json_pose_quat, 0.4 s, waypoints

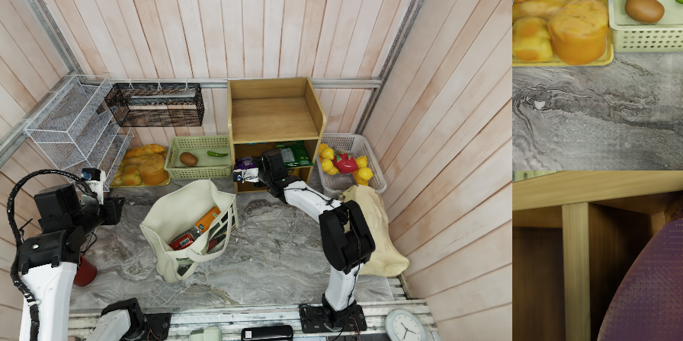R 490 -74 175, 77 40 -50, 54 1 84, 63. L 273 336 294, 81 0 -58, 0 -100 0, 40. Camera -119 -55 879, 64 -3 -77, -4 -100 0
{"right": {"position": [0.490, -0.074, 0.175], "rotation": [0.208, 0.536, 0.679, 0.456], "gripper": 0.063}, "left": {"position": [0.273, 0.336, 0.294], "rotation": [0.002, -0.889, 0.001, -0.457], "gripper": 0.040}}

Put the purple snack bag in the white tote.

{"right": {"position": [0.469, -0.077, 0.172], "rotation": [0.196, 0.545, 0.688, 0.437], "gripper": 0.055}, "left": {"position": [0.273, 0.336, 0.295]}}
